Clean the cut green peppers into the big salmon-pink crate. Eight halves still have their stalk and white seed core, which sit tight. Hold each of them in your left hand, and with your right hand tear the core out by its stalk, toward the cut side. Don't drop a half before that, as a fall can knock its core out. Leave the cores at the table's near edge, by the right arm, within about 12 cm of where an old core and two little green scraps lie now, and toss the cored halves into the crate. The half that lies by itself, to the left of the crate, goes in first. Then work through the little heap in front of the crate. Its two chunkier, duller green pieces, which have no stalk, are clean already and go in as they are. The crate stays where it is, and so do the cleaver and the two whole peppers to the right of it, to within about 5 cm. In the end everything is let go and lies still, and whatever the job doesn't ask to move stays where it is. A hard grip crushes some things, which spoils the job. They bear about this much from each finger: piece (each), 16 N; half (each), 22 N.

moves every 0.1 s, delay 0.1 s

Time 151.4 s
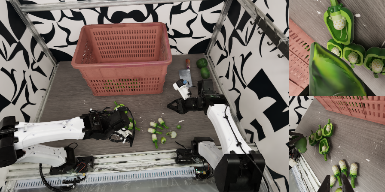C555 R528667352425559530563550559019 L463678343505575566435552445059

L491429522497492483500
L494427521497493481500
L495425521497494480500
L495425520497494479500
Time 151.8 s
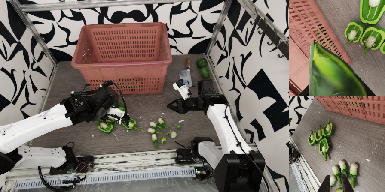C555 R528667352425559530563550559019 L458654354510574566455563436059

L496427522496494479500
L498431525495494479500
L497440533494494477500
L497445538493494475500
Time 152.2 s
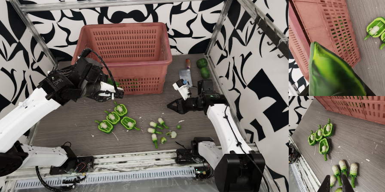C555 R528667352425559530563550559019 L455634363516572567473569433059

L498458538493495475500
L502467536494496477500
L505475532495498478500
L507480521497500482500
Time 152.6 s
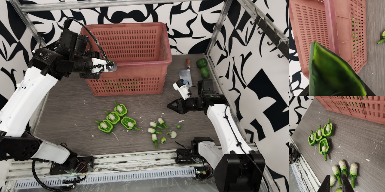C555 R528667352425559530563550559019 L451623378522573565493568427059

L506482525499499482500
L505483529499499481500
L503481539500497480500
L504482533501498482500
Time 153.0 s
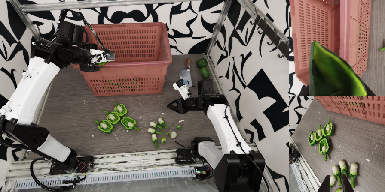C555 R528667352425559530563550559019 L449624390528574562507563422059

L506483533502499482500
L506483535502499482500
L504481542503498481500
L504482537504498483500
